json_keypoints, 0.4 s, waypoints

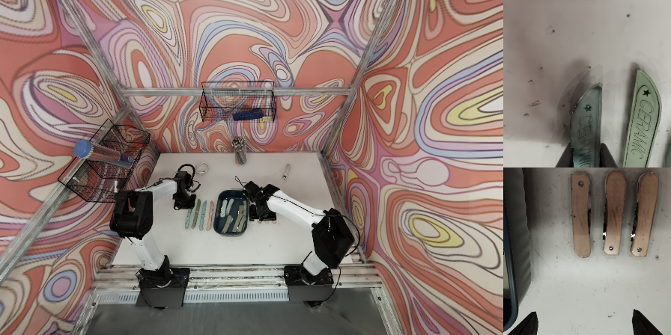R 224 -114 111, 12 2 -99, 1 -100 -1, 70. L 330 266 17, 6 -1 -100, -1 -100 1, 18. Camera -120 -68 896, 64 0 -77, -1 -100 -1
{"right": {"points": [209.0, -115.6, 229.7, 223.0, -68.6, 111.3, 224.3, -158.7, 110.0]}, "left": {"points": [322.9, 268.0, 137.2, 329.8, 247.1, 17.7, 330.2, 285.5, 17.2]}}

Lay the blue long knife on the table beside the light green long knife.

{"right": {"points": [160.6, -65.3, 235.7, 178.9, -21.7, 116.5, 173.6, -112.1, 117.0]}, "left": {"points": [322.1, 266.8, 134.7, 329.3, 256.3, 14.9, 329.5, 276.3, 14.9]}}
